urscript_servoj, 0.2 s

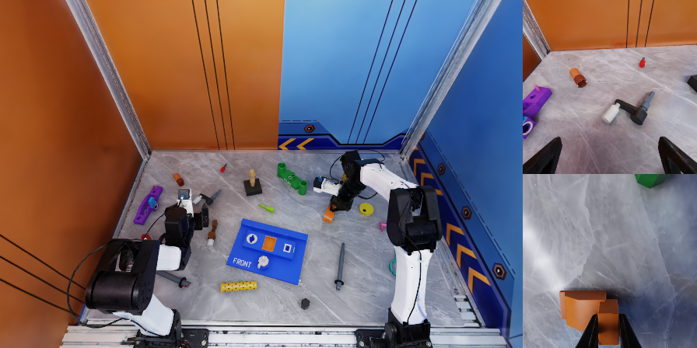R joints 8 126 97 -54 -14 -56, 433 -209 35, 9 24 -97, 90 -44 -3, 16. L joints -2 91 23 47 -6 2, 395 305 92, 93 7 -35, 5 -100 -8, 91. Camera -135 49 872, 66 1 -75, 1 -100 -1
servoj([0.1356, 2.1952, 1.6858, -0.9470, -0.2371, -0.9711]) # right
rq_move(211) # right
servoj([-0.0281, 1.5969, 0.4047, 0.8175, -0.1125, 0.0394]) # left
rq_move(0) # left

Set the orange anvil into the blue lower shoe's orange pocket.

servoj([0.1369, 2.1715, 1.7402, -1.0507, -0.2321, -0.9608]) # right
rq_move(255) # right
